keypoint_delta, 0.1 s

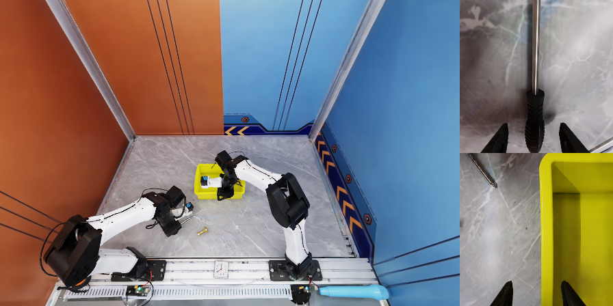R -48 802 425, -38 92 -6, -2 6 100, 44. L -255 851 287, -1 100 0, 63 0 -77, 52. Camera 878, 0 76 65, 100 0 0

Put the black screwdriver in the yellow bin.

R502458501498502511499496511 L499508500496500504502500493
